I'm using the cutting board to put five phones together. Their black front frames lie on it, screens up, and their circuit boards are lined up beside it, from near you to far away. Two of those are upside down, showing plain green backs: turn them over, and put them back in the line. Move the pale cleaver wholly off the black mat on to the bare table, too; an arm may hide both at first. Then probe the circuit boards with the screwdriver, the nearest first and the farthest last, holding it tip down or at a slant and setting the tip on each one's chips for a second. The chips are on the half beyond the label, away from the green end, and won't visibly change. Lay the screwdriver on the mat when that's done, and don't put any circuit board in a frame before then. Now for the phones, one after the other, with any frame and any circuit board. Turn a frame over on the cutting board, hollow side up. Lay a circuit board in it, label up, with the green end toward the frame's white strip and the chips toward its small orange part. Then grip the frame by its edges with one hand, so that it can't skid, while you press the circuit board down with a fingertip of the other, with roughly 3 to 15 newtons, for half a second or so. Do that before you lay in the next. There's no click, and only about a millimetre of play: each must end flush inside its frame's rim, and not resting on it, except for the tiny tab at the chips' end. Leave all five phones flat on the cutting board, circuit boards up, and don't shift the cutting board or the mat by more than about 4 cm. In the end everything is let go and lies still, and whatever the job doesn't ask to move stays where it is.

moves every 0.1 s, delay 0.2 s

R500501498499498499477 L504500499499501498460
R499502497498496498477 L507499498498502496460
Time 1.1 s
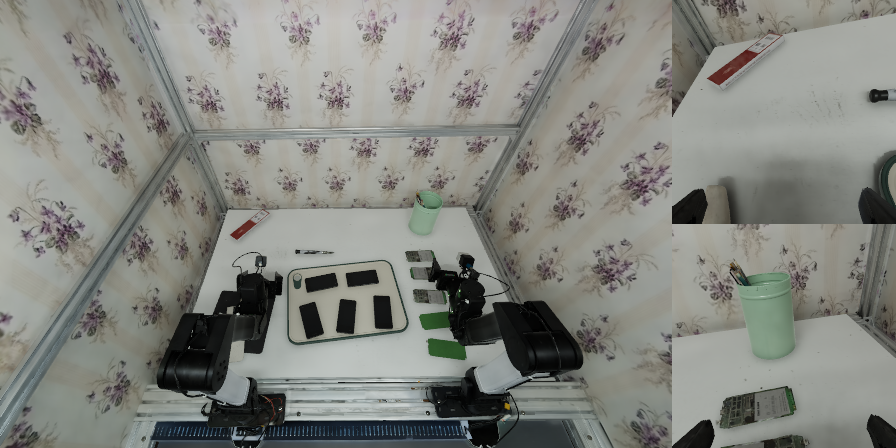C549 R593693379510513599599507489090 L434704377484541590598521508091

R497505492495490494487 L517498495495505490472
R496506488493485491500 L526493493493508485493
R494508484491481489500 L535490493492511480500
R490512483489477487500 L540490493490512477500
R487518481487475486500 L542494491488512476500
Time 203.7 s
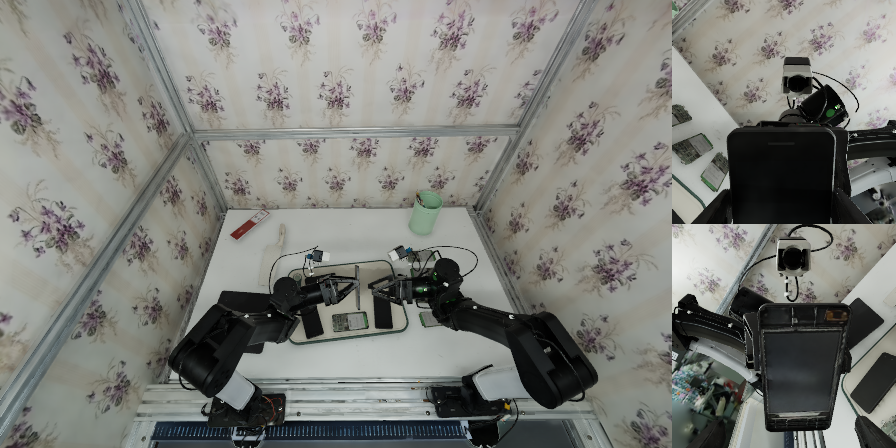C549 R522668340400501497499578563076 L513666346596486524504421439057

hold
hold
hold
hold
hold
hold
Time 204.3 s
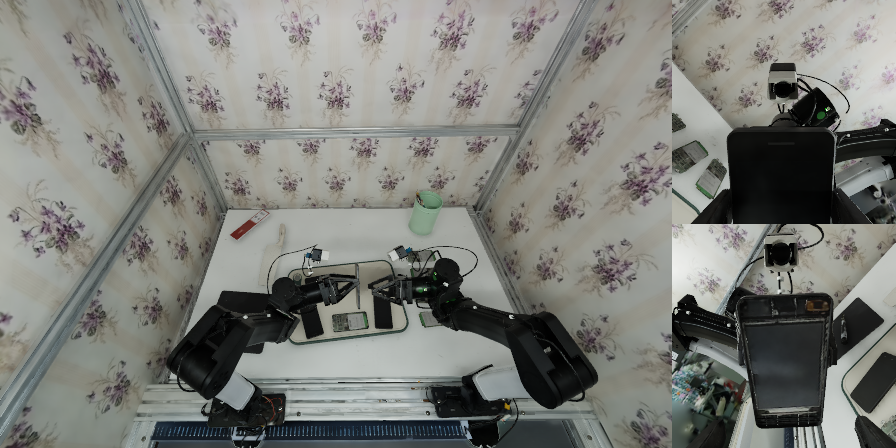C549 R522668340400501497499578563076 L513663345596484523502422437057

L500502500
L500502501
R494500499 L500502501
R489501499 L500502501
R484501498 L500502501
R484500500 L500502501
R486497502 L500502501
R488495504502502502500
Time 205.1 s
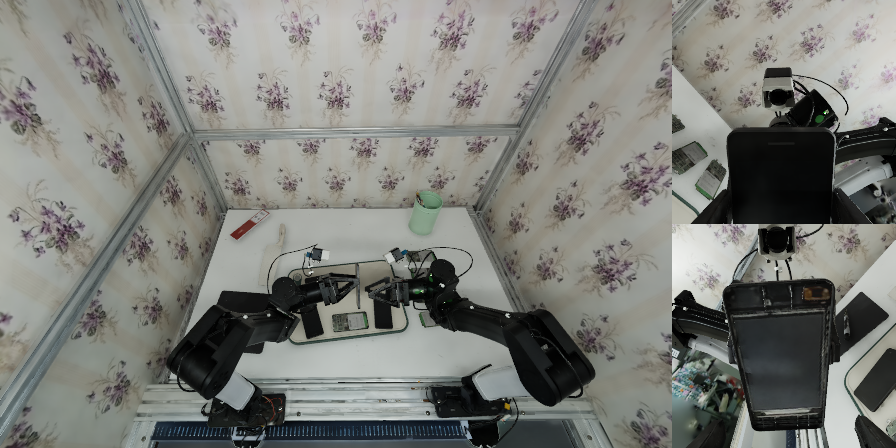C549 R519670338400502495498579561076 L513663345596484523502423437057

R488493504503502502500
R488491504504501502500
R490489504504501503500
R491488505504502503500
R491489505504502503500
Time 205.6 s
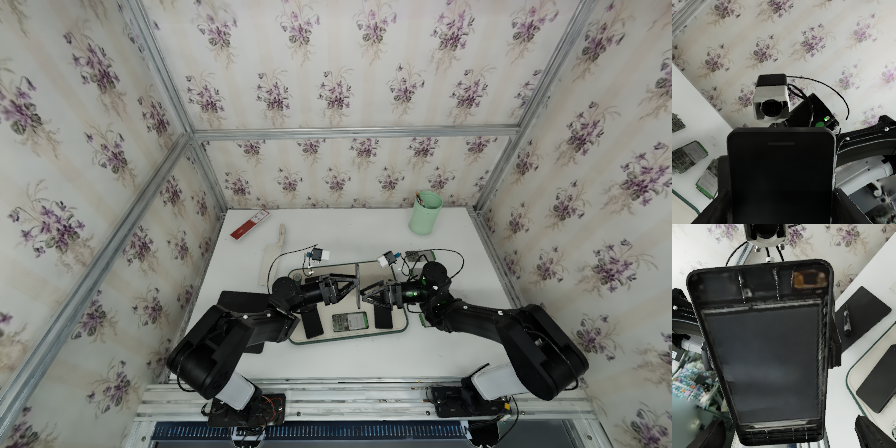C549 R515672338400502494499580560076 L513664345596484523503422437057

R493488505504502503500
R494487505504501503500
R496487505504501503500
R496487505504501503500
R496488504503501503500
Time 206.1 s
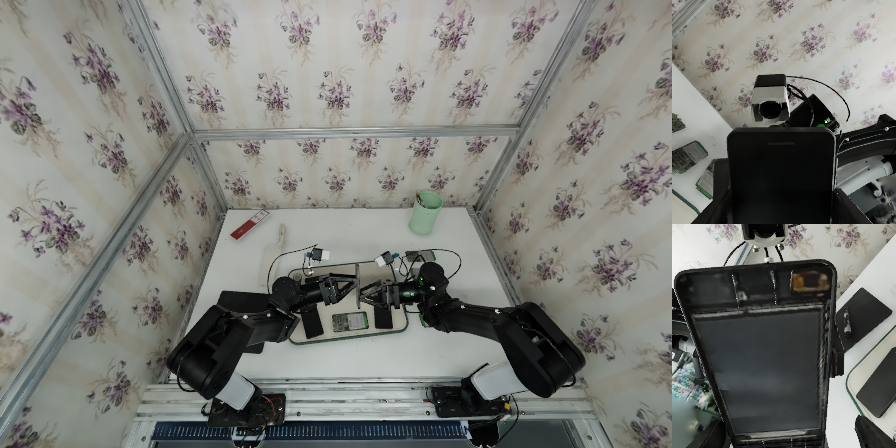C549 R514672338400502495499579561076 L513664345596484523503422437057

R496488504503501502500
R497490503502501502495
R498493502501501501495
R499497500500501501492
R500498500500500500492
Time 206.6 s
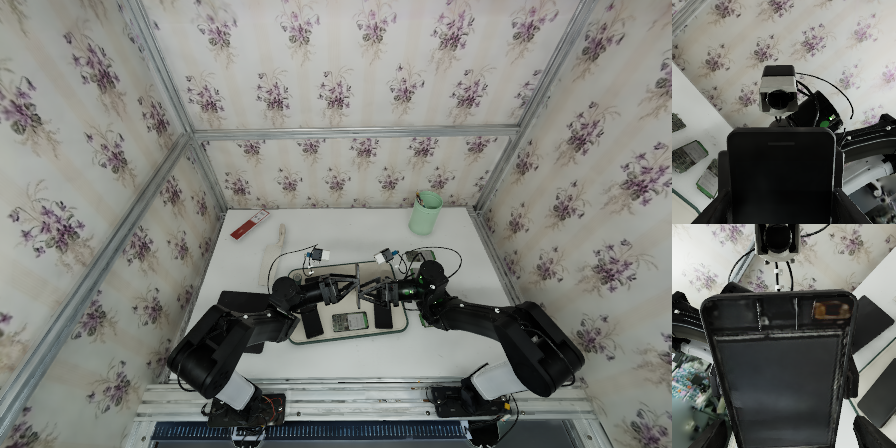C549 R513670339400501496498578563072 L513664345596485523503422437057

R500498500500500500492
R501499500500500500492
R501499500500500500492
R501500499500500500492
R501500499500500500492
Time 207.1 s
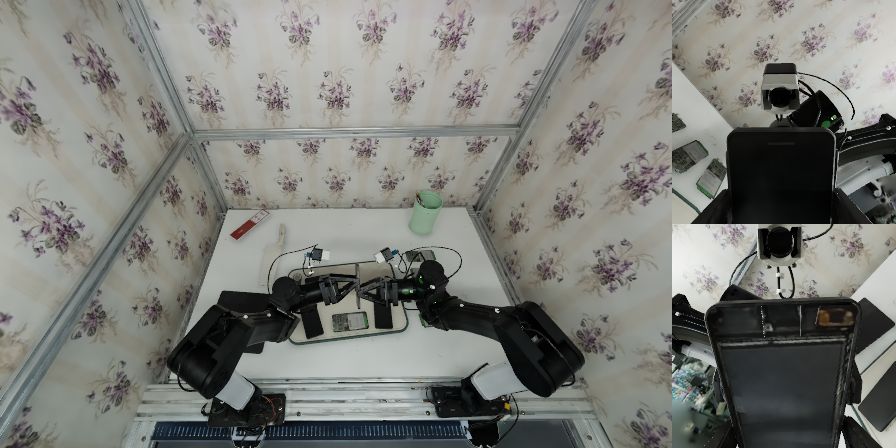C549 R513669339400500496498578563057 L514664346596485523503422437057

R501500499500500500495
R501500500500500500495
R501500500500500500506
hold
hold
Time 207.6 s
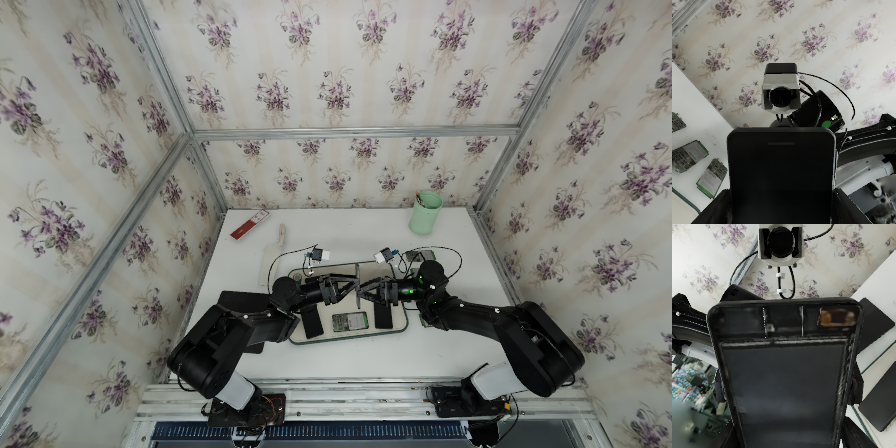C549 R513669339400500496498578563057 L514664346596485523503422437057

hold
L500500499500500500522
L500499499500500500522
L499499500500500500514
hold
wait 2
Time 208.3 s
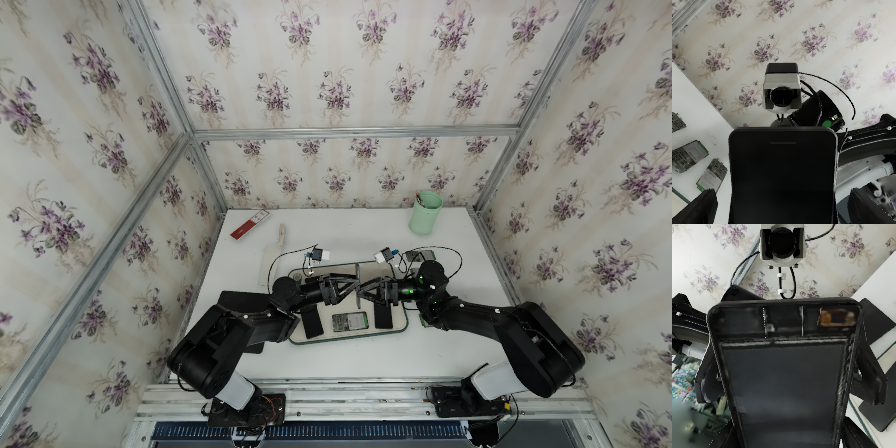C549 R513669339400500496498578563057 L514664345596485523503422437078

L496499499
L492498499
R501503502501499498500 L479498499500500501500
R502506504502498495500 L465497500500499503500
R504511511506495490500 L468506505499498510500
R507514518511492486500 L478518507497499517500
R509520521513490482500 L489530512495499523500
R511531518512487478500 L490535518495499527500
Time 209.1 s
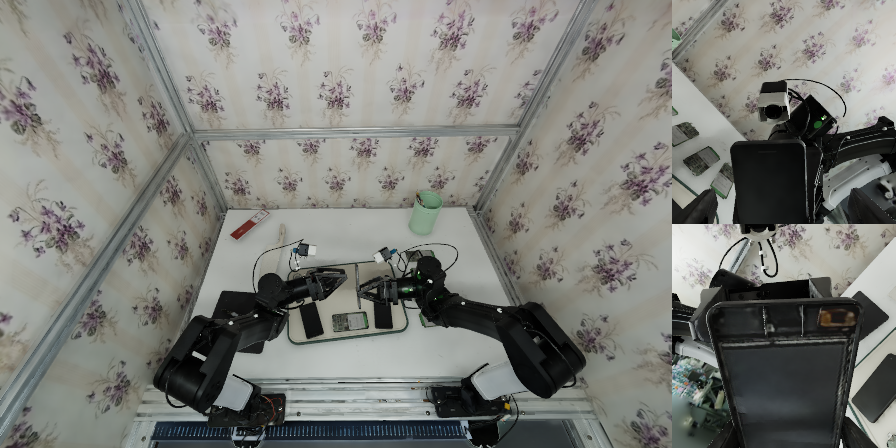C549 R513670341400506494501576564057 L504660348596487526508425434078

R512543513509486475500 L488538521495497529500
R515552511507485473500 L486541520495496531500
R518551510508484472500 L486543517494496532500
R520548510509484472500 L484544517495495532500
R521545507509484472500 L482546518495495532500
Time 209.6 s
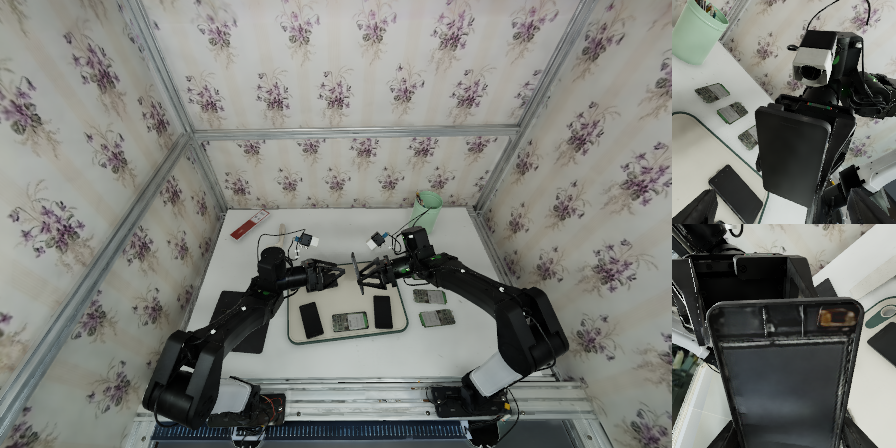C549 R515675353405530487509561579057 L501666356594515529531432434078

R521543504508485472500 L480549519494494533500
R521540506508485473500 L479548519494494533500
R520538509508485474500 L478544519495494533500
R520538510508485474500 L478541518496494533500
R519537511507486474500 L479540517496495533500
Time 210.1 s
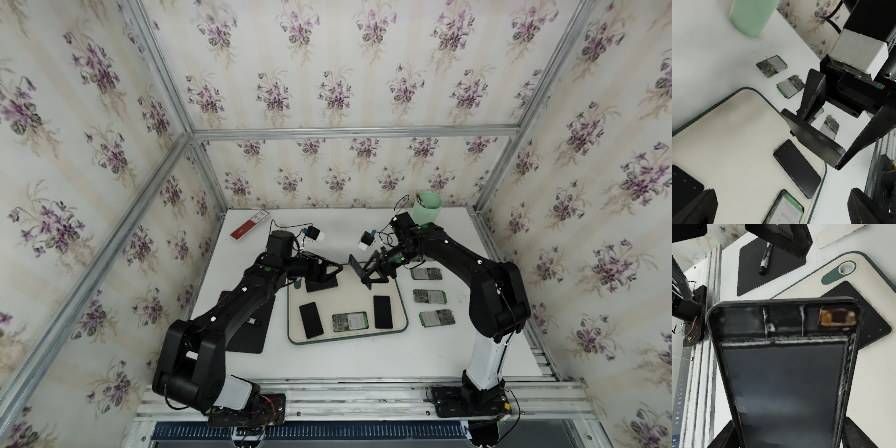C549 R520687363424563482513541590057 L496677367579549536559450437078

R520537511507486473500 L479539516496495533500
R518536511507486473500 L480538516496495532500
R517537511507485473500 L479537516496495532500
R517537511507486473500 L478536517497494532500
R518537512507486473500 L479532515497495530500
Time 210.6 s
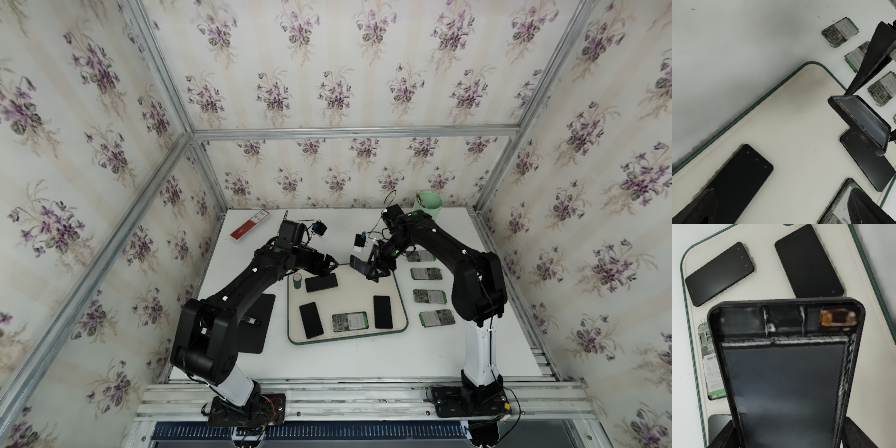C549 R525695371446583486510523597057 L492686376557571540576473440078

R519537512507486473500 L480529512497495527500
R519536514507486473500 L483522506497496520500
R519536514507487473500 L486517501497497514500
R519534513506487474500 L490513497497498509500
R518532511505488475500 L493510497497499506500
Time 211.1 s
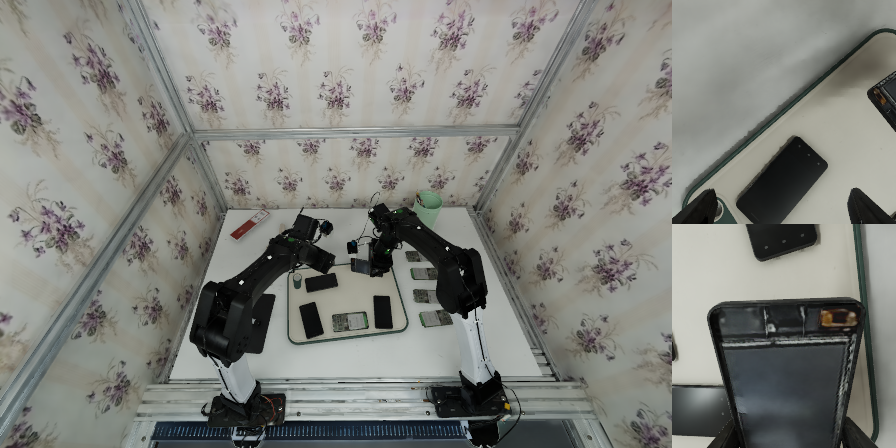C549 R530706381476597496500504600057 L487693382531585543583497444078

R514525506502491481500 L496509497497499504500
R512520501500493485500 L497509496496499503500
R510516497498494489500 L498508496497500502500
R507514495496495492500 L499506497
R505514493495496494500 L500503498
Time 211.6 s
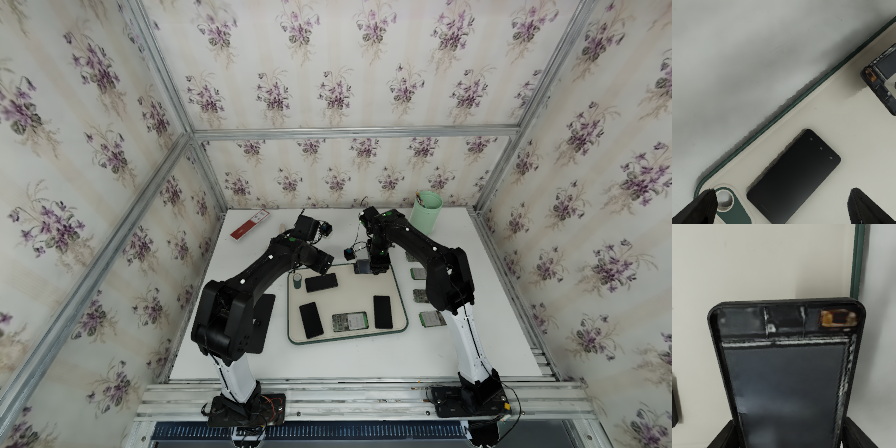C549 R533711386494600504492496600057 L485695382527586542584500445078

R503514491494497495500
R503515490494497495500
R503520490494497495500
R503525489494497495500
R502525490494498496500
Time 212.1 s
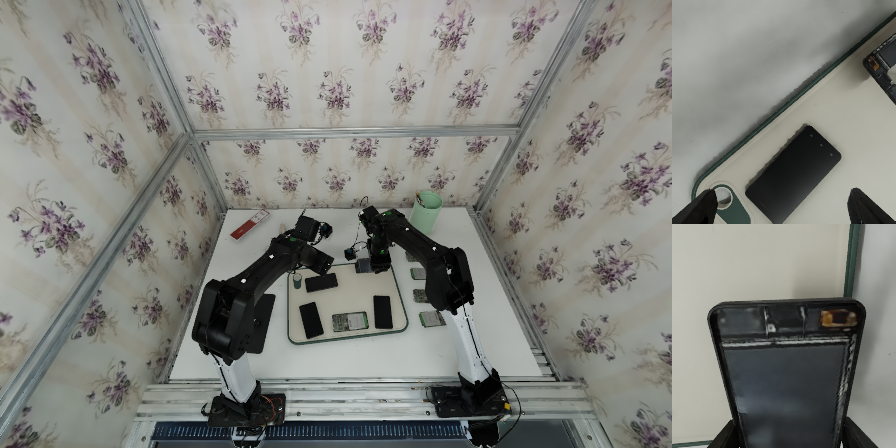C549 R534711387497600506490494599057 L485696382527587541584500445078

R503524491495498497500
R502522493496498497500
R502523493496499497500
R502522494496499498500
R502523493496499498500
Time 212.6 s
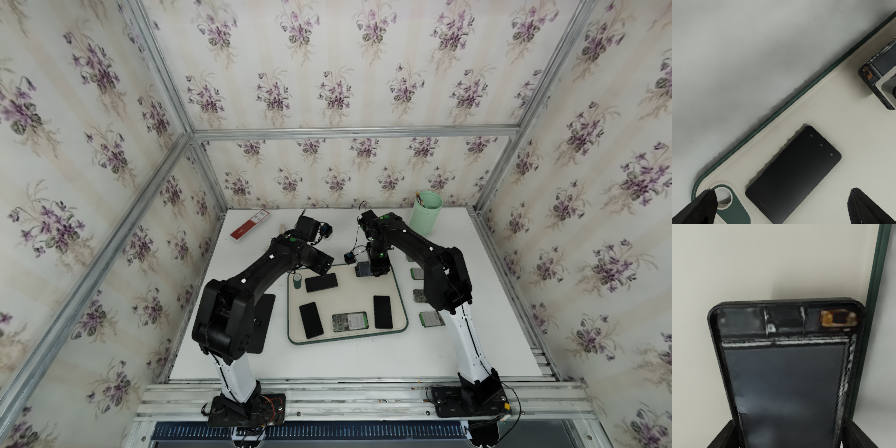C549 R534715386499600504489496599057 L485696382527587541584500445078

R502521493495499498500
R502518493495499498500
R501515493496499498500
R501513493496499498500
R502512493496499498500
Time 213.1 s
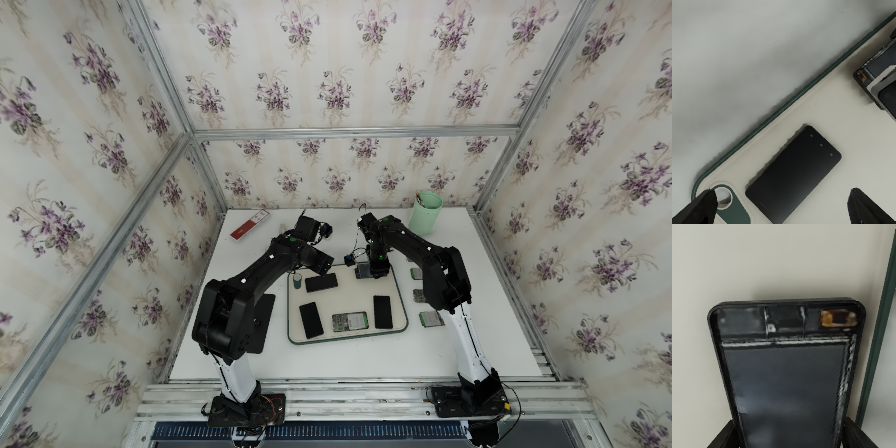C549 R534718386499600504489496599057 L485696382527587541584500445078

R502512492496499498522
R502511492496499498522
R501509493496499498514
R500505496
R501502497
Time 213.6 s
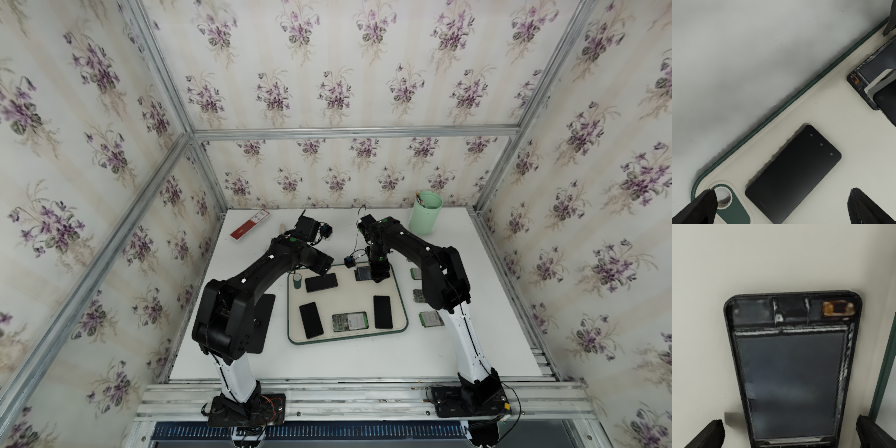C549 R534721385500600502489499599078 L485696381527587541584500445078

R501498499
R500498500
R500498500
R500498500
hold
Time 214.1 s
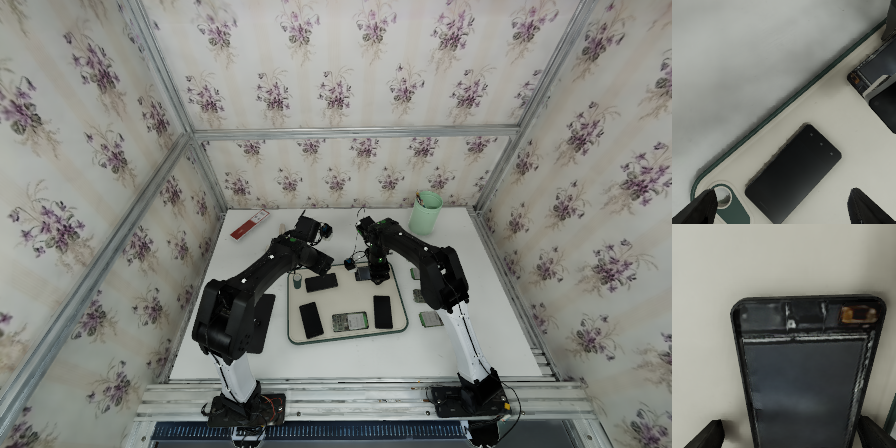C549 R535722384501600500488501599078 L485696381527587541584500445078

R499498501
R499498501
R499499501
hold
hold
